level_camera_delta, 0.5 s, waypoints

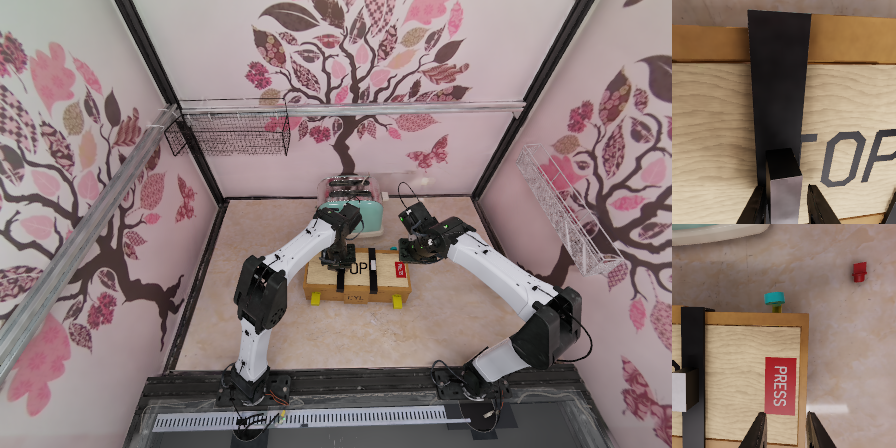R 215 702 450, -6 92 38, 100 7 -1, 25. L 12 761 443, 14 99 2, 99 -14 0, 25. Camera 888, -1 77 64, 100 1 0

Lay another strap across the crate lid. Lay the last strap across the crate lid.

R500500500500500500499 L444440514518502501499
